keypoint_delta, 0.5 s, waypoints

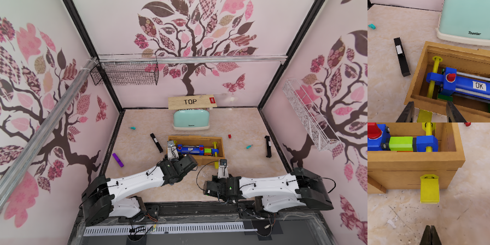R 186 804 297, 4 67 74, 100 0 -5, 2. L -66 722 377, -16 52 84, 98 -2 20, 35. Camera 888, -1 77 64, 100 1 0

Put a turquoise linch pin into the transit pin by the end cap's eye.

R499499500504500499495500500 L481479674405505483421505429
